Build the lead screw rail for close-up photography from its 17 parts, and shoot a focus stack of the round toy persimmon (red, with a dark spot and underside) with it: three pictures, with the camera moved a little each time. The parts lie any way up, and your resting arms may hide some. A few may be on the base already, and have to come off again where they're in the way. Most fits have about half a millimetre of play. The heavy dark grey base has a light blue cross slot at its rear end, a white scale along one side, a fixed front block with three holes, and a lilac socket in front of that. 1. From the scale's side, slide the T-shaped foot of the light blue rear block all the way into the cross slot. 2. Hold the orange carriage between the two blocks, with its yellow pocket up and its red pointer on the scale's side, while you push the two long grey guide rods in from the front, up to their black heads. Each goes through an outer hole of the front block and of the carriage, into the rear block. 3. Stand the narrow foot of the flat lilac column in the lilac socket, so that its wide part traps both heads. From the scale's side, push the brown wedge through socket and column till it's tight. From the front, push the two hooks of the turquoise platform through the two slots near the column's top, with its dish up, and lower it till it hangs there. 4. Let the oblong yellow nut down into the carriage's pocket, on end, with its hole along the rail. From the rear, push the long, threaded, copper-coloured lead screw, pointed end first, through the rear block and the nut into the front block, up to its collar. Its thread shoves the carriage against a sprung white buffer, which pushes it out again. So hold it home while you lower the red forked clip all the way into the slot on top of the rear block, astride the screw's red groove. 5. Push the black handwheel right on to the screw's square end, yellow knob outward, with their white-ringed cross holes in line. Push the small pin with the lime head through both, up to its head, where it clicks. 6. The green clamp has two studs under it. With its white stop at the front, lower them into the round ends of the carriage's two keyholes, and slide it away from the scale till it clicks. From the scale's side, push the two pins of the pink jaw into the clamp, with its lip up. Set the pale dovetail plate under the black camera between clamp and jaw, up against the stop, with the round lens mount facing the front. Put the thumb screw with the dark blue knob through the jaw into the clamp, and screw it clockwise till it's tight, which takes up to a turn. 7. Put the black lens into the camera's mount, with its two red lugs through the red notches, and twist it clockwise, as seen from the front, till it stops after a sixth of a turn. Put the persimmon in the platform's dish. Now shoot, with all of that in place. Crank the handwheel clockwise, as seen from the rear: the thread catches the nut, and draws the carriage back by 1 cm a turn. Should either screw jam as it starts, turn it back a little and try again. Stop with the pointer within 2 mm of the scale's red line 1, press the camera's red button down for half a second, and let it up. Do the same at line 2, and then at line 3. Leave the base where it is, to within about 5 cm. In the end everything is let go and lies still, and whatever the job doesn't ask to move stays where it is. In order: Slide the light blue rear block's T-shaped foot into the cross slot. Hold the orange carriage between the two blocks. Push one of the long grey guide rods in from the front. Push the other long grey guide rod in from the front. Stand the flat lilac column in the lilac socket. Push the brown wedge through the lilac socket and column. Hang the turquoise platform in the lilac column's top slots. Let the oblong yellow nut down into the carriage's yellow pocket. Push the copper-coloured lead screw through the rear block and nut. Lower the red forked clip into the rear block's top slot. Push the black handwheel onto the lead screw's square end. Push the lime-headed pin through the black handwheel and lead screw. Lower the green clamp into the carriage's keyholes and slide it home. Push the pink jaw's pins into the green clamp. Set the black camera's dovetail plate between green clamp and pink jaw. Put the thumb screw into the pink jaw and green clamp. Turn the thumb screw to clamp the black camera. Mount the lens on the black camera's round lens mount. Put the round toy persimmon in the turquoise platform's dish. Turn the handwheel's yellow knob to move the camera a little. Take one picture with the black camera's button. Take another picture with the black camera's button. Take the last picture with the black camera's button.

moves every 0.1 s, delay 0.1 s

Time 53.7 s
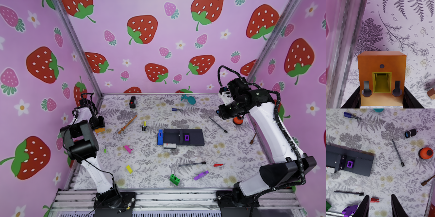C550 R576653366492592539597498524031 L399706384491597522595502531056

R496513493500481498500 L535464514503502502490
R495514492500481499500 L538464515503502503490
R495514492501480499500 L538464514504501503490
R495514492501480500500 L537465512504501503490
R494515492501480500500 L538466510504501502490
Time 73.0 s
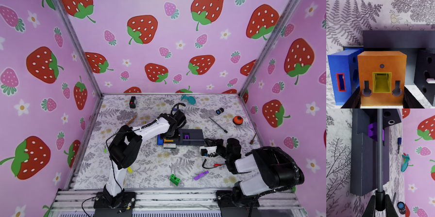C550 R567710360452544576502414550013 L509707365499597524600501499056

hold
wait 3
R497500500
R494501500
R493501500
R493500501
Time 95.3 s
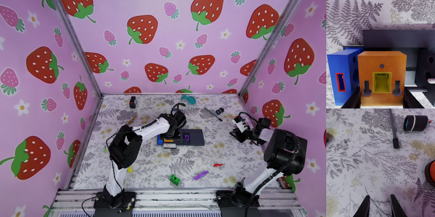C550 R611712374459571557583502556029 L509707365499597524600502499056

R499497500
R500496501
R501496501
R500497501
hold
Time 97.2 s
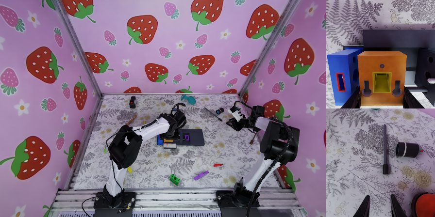C550 R609707394457571556578499562029 L509707365499597524600502499056

R500514513496502499500
R500515513496502499500
R500513514498502498500
R500512514498502498500
R501511513
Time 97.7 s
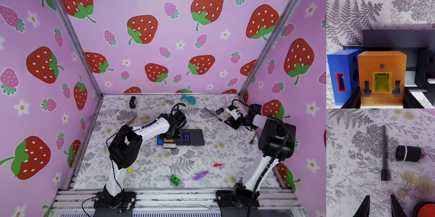C550 R608709396456571555578500562029 L509707365499597524600502499056

R504510512499502499500
R506508509
R506507507
R506506507
R505506507
R504507507
R504507507
R504507507
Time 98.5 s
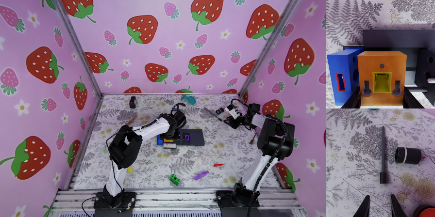C550 R608709398456571555578500562029 L509707365499597524600502499056

R504507505
R503505503
R503503501
R502500501
hold
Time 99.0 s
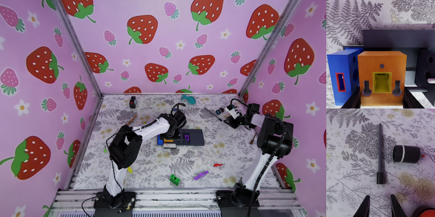C550 R609711399458572555579500561029 L509707365499597524600502499056

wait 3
R498503500
R497505500
R496508500499500501500
R495510498
R493512497
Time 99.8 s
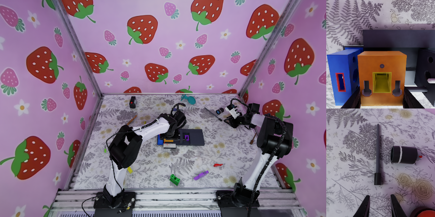C550 R609712400458572555580500560029 L509707365499597524600502499056

R492511497
R491513497498500502500
R491513495497500502500
R491513497497500502500
R491512499
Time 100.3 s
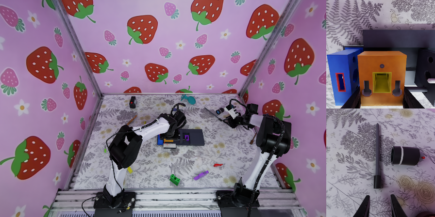C550 R608714401458571556580500560029 L509707365499597524600502499056

R492511500499499501500
R493509502
R494506504
R494505505501500500500
R493505506
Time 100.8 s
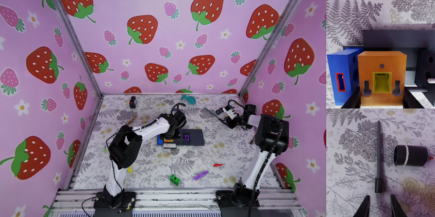C550 R606717402457572555580502560029 L509707365499597524600502499056

R493505507
R494506505
R494508504
R494507505
R494505506
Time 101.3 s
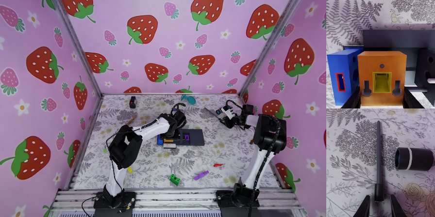C550 R605719404458571556580501560029 L509707365499597524600502499056

R495503505
R496501503
R498500502
R498500501
R497501501
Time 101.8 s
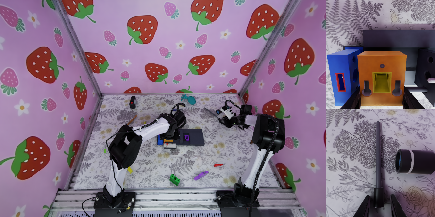C550 R605719405458571556580501560029 L509707365499597524600502499056

R497501500
R497501500
R498501500
hold
hold
hold
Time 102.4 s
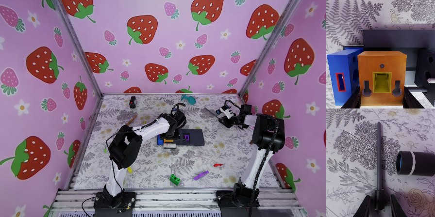C550 R604720405457571556580501560029 L509707365499597524600502499056

hold
R500500500500500500470
R500500500500500500470
R500500500500500500487
R500500500500500500487
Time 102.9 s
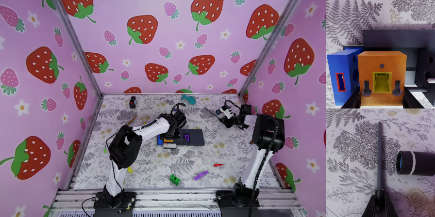C550 R604720405457571556580501560014 L509707365499597524600502499056

R500500499500500500487
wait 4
R500489499
R499477498
R494462492500495499490
R489447486501490498490
R483442479502483496490
R478443474502478495490
R474457466499474496490
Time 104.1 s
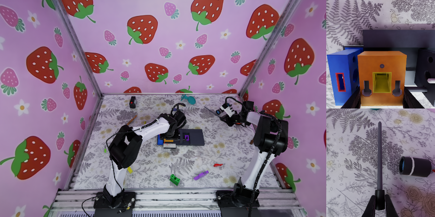C550 R601706401455574549572497570014 L509707365499597524600502499056

R471470460496473498490
R470481456493472500490
R471486456492472502490
R471485458493472504490
R472487460493473506490
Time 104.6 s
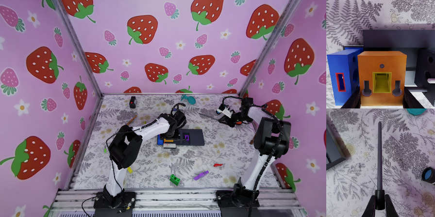C550 R594703390447579530550501587014 L509707365499597524600502499056

R471494459490474509490
R471499460488474511490
R471505460486475513490
R471505460486476514490
R471506464487480514490
